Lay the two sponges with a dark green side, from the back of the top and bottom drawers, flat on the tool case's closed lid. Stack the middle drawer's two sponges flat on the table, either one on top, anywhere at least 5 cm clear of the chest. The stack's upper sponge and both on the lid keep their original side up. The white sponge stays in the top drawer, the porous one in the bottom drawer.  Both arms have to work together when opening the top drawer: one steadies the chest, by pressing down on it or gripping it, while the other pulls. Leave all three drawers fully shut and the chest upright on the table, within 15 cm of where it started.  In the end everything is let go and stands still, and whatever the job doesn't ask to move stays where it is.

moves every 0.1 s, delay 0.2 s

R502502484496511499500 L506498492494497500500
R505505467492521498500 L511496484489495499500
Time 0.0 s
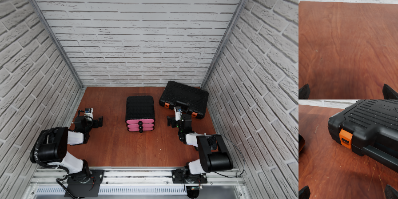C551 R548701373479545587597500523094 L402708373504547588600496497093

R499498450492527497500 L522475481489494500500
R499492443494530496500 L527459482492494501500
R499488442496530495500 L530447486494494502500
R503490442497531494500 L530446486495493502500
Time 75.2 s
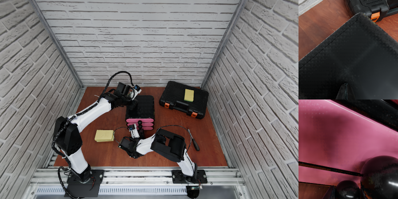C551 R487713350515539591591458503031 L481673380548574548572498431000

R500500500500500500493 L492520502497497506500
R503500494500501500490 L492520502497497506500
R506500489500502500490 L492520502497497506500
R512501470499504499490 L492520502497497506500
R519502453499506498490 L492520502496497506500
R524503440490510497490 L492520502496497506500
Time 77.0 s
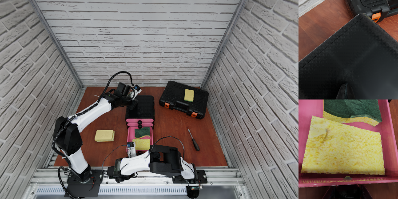C551 R487713308527568568592462502031 L481674381547573549573499431000

R506502491496502496514 L493519500496498505500
R506502492496501496511 L493519500496498505500
R504498495499500497500 L494519500496498505500
R504496496 L493519500496498505500
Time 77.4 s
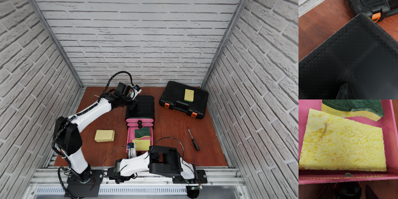C551 R488715306529571565592461502043 L481674381547573549573499431000

R503495497 L493519500496498505500
R503496499 L493519500496498505500
R503497500 L493519500496498505500
R502499501 L493519500496498505500
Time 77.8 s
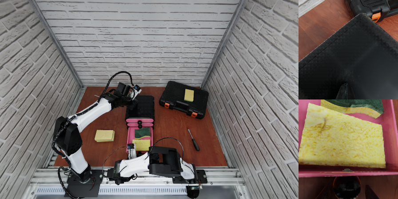C551 R488714305529571564592460502043 L481674381547573549573499431000

R501499501 L494519500496498505500
L494519500496498505500
L493519500496498505500
L493519500496498505500
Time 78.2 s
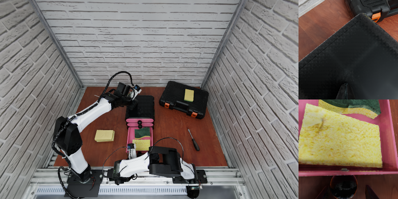C551 R489714305530570564591459502043 L481674381547573549573499431000

L493519500496498505500
R502486500500500497500 L493519500496498505500
R505471499500500494500 L493519500496498505500
R496456501498494495500 L494519500496498505500
R489447503497487498500 L494519500496498505500
R482451512494469504491 L494519500496498505500
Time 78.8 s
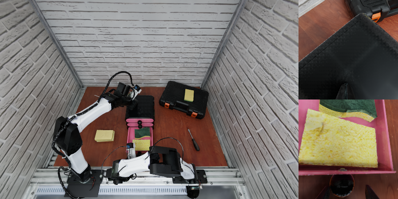C551 R488709305532569564590456502043 L481674381547573549573499431000

R478457520491454510491 L493519500496498505500
R487467526491445510487 L493519500496498505500
R490476529491443509492 L494519500496498505500
R493484526491441506488 L493519500496498505500
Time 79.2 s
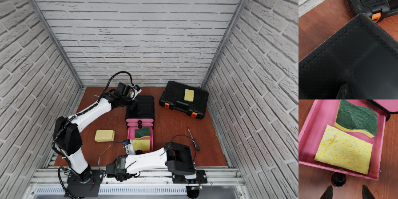C551 R487696309508577564585462536032 L481674381547573549573499431000

R494488522491438505492 L493519500496498505500
R496490521492438505487 L493519500496498505500
R497490520493438505491 L494519500496498505500
R499492517493436505490 L494519500496498505500
